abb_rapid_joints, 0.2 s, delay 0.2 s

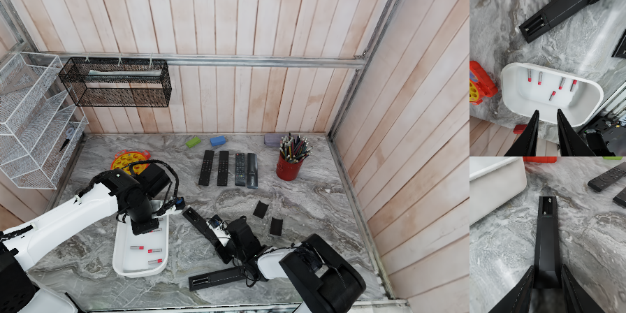R joints 39 93 24 28 -7 -7, 265 -61 19, 50 57 -65, 76 -66 0, 40. L joints -36 91 78 -71 -5 33, 255 140 141, 13 1 -99, -92 -37 -13, 27. Camera -86 -97 879, 64 -1 -77, 2 -100 3
T_ROB_R: MoveAbsJ [39.3,92.8,24.2,27.7,-6.9,-7.2], vmax, fine, tool0;
T_ROB_R: g_MoveTo 40.2;
T_ROB_L: MoveAbsJ [-35.7,91.3,77.6,-70.9,-4.9,32.7], vmax, fine, tool0;
T_ROB_L: g_MoveTo 27.4;

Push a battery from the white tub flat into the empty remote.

T_ROB_R: MoveAbsJ [39.1,92.7,24.2,28.1,-7.7,-7.6], vmax, fine, tool0;
T_ROB_R: g_MoveTo 28.1;
T_ROB_L: MoveAbsJ [-35.1,89.7,72.7,-72.6,-1.0,39.9], vmax, fine, tool0;
T_ROB_L: g_MoveTo 27.2;
